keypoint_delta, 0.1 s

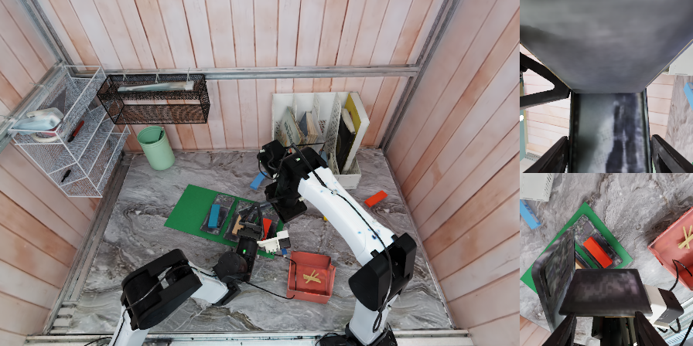R 43 660 401, -10 98 17, 49 20 -85, 51. L -25 703 426, 25 -24 94, 4 97 24, 75. Camera 889, -2 78 63, 100 2 0

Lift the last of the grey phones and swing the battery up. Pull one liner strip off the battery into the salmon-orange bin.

R510463484500491511488497530 L499519501492506496509537514
